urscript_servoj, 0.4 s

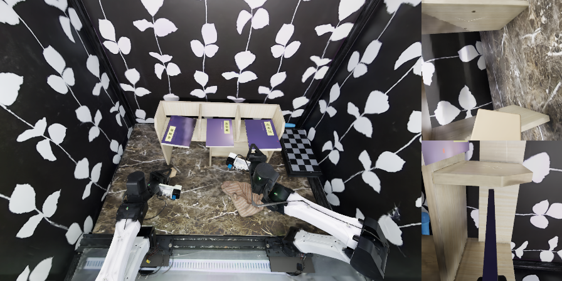R joints 50 65 43 20 51 -91, 321 -133 314, 100 -3 -4, 4 5 100, 9. L joints 1 36 24 -16 28 103, 258 235 183, 80 -44 -41, -36 19 -91, 31. Camera -113 52 893, 63 -1 -78, 1 -100 2
servoj([0.8730, 1.1398, 0.7458, 0.3505, 0.8854, -1.5897]) # right
rq_move(230) # right
servoj([0.0227, 0.6232, 0.4225, -0.2753, 0.4818, 1.8010]) # left
rq_move(171) # left

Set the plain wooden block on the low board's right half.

servoj([0.8267, 1.2320, 0.6045, 0.5963, 0.8252, -1.5712]) # right
rq_move(255) # right
servoj([0.0149, 0.6128, 0.4214, -0.2577, 0.4883, 1.7887]) # left
rq_move(255) # left
